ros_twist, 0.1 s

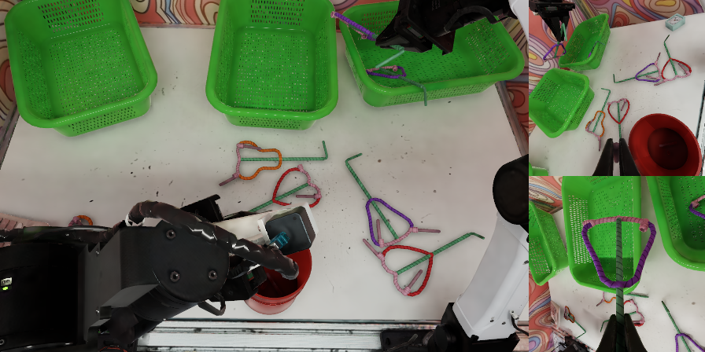R 454 -201 255, 33 48 -81, -8 -84 -53, 7. L 132 0 283, 57 -64 -52, -82 -38 -43, 4. Camera -16 15 690, 45 -3 -89, -1 -100 3

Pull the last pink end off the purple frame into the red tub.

right_twist: {linear: {x: 0.045, y: -0.061, z: -0.039}, angular: {x: -0.18, y: -0.09, z: 0.10}}
right_gripper: {position: 0.005}
left_twist: {linear: {x: -0.008, y: -0.011, z: -0.021}, angular: {x: 0.05, y: 0.06, z: -0.03}}
left_gripper: {position: 0.000}
